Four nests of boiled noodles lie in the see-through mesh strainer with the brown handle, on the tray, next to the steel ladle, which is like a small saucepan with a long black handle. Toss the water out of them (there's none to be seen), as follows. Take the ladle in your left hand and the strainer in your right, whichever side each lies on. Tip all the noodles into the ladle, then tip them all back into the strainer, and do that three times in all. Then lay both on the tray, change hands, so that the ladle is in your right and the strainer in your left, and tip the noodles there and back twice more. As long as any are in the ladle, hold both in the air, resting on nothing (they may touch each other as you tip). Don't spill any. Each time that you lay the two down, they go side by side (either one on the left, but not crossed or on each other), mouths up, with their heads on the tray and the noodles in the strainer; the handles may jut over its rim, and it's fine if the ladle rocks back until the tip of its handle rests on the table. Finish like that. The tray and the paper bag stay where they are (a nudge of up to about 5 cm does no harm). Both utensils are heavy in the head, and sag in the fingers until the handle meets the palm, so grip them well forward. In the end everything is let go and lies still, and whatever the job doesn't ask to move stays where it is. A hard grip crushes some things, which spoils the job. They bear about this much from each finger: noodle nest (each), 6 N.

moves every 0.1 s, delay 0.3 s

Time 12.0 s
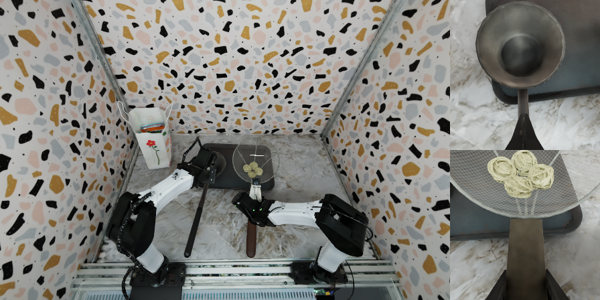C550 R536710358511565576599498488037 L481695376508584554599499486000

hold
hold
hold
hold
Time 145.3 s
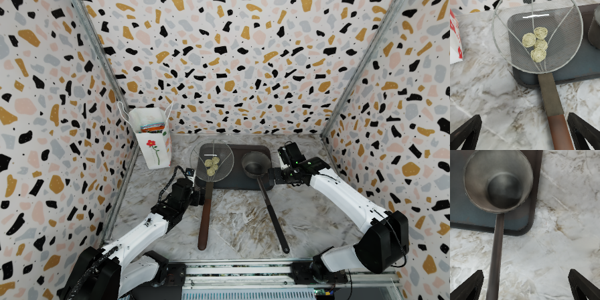C550 R563682366497589545600499509092 L467695360512562578598503482092

hold
hold
hold
hold
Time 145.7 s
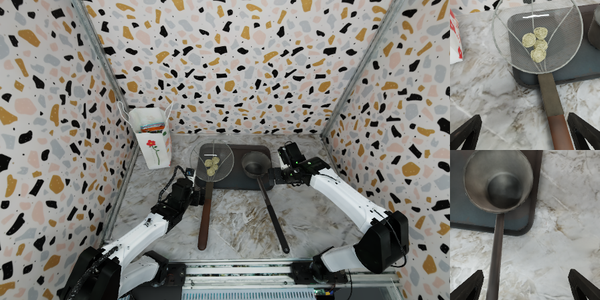C550 R563682366497589545600499509092 L467695360512562578598503482092

hold
hold
hold
hold
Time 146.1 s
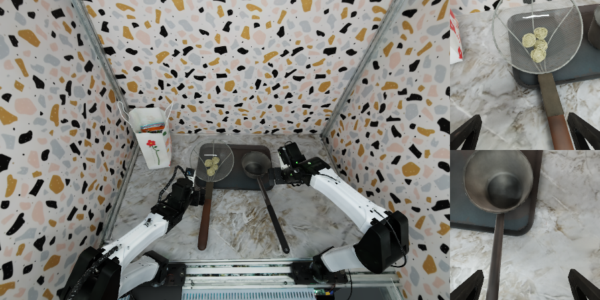C550 R563682366497589545600499509092 L467695360512562578598503482092

hold
hold
hold
hold
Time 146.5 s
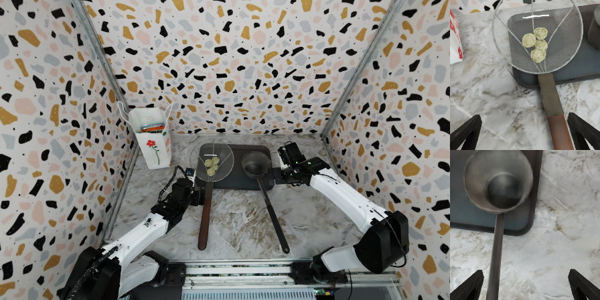C550 R563682366497589545600499509092 L467694360512562578598503482092

done
